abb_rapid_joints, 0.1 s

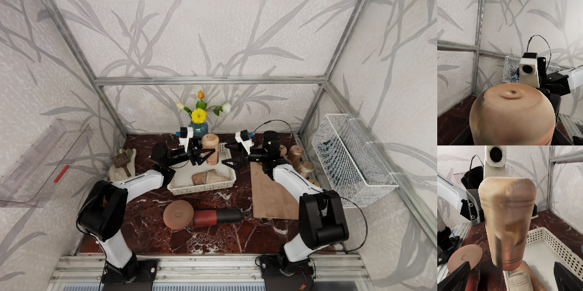R joints 9 92 61 17 -71 -5, 363 -87 286, 16 98 -7, 97 -17 -16, 93. L joints -25 105 63 60 51 -26, 375 -23 327, 19 -96 20, -97 -15 19, 66. Camera -91 -45 878, 64 -1 -76, -4 -100 -1
T_ROB_R: MoveAbsJ [9.1,91.8,60.5,16.7,-71.2,-4.5], vmax, fine, tool0;
T_ROB_R: g_MoveTo 93.1;
T_ROB_L: MoveAbsJ [-25.5,104.9,63.2,60.5,51.0,-26.4], vmax, fine, tool0;
T_ROB_L: g_MoveTo 65.7;

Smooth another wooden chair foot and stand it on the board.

T_ROB_R: MoveAbsJ [9.6,93.4,62.9,17.5,-72.3,-3.2], vmax, fine, tool0;
T_ROB_R: g_MoveTo 94.4;
T_ROB_L: MoveAbsJ [-25.5,105.2,63.9,61.4,50.3,-26.6], vmax, fine, tool0;
T_ROB_L: g_MoveTo 24.4;
